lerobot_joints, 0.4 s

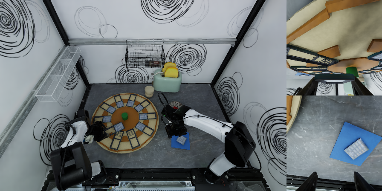R joints 42 93 68 -66 1 29, 210 -123 104, 0 -3 -100, 22 -97 3, 63. L joints 18 76 43 -51 29 -100, 234 305 90, 27 -42 -87, 87 48 4, 53. Camera -123 66 885, 64 0 -77, 0 -100 0
{"right_j1.pos": 42.3, "right_j2.pos": 93.1, "right_j3.pos": 67.9, "right_j4.pos": -66.2, "right_j5.pos": 0.7, "right_j6.pos": 28.5, "right_grip.pos": 66, "left_j1.pos": 18.3, "left_j2.pos": 75.5, "left_j3.pos": 43.2, "left_j4.pos": -51.4, "left_j5.pos": 28.9, "left_j6.pos": -99.7, "left_grip.pos": 56}

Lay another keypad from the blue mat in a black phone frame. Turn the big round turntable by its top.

{"right_j1.pos": 37.9, "right_j2.pos": 90.5, "right_j3.pos": 62.0, "right_j4.pos": -62.3, "right_j5.pos": -1.2, "right_j6.pos": 7.3, "right_grip.pos": 66, "left_j1.pos": 33.0, "left_j2.pos": 80.6, "left_j3.pos": 43.6, "left_j4.pos": -48.2, "left_j5.pos": 29.0, "left_j6.pos": -96.1, "left_grip.pos": 45}
